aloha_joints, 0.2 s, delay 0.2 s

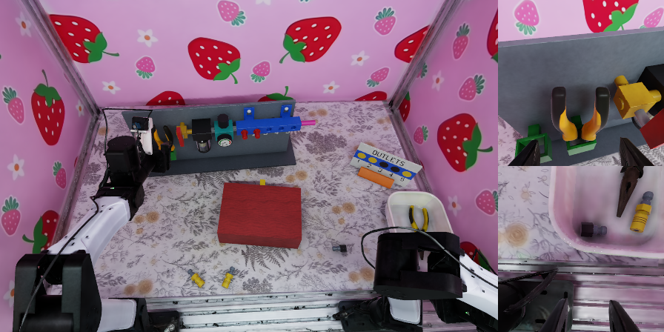R joints -110 63 41 -81 -24 -115, 29 -425 100, 45 3 -89, 1 -100 -2, 38. L joints -3 81 46 11 6 3, 435 265 196, 90 -15 -42, -16 -99 0, 66. Camera -90 42 874, 55 -4 -84, -5 -100 1
[-0.048, 1.405, 0.805, 0.200, 0.108, 0.044, 0.71, -1.926, 1.102, 0.715, -1.422, -0.419, -1.999, 0.40]

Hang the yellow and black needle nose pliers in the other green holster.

[-0.048, 1.405, 0.805, 0.200, 0.108, 0.044, 0.71, -1.874, 1.102, 0.584, -1.293, -0.479, -2.010, 0.41]
